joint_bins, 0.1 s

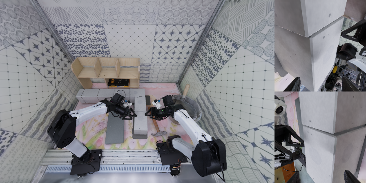R joints 4 62 41 -49 -48 21, 202 -160 155, 15 76 -63, -5 -63 -77, 59. L joints -41 98 65 -29 50 -40, 208 -39 144, -30 -78 -54, -6 -55 83, 56. Camera -75 -44 804, 63 -6 -78, -10 -100 0

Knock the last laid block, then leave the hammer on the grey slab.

126 128 130 125 127 125 170 129 127 129 125 129 130 160
